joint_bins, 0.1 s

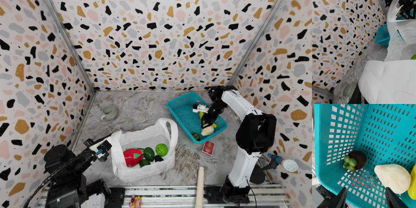R joints 3 116 101 -86 -15 -48, 340 -247 128, -20 25 -95, 72 -62 -31, 60. L joints 24 20 38 -38 56 52, 184 235 302, 82 -55 -17, -53 -61 -59, 6. Camera -54 60 794, 64 -2 -77, -1 -100 1

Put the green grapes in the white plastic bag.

127 129 127 129 128 127 147 128 128 128 128 128 128 0
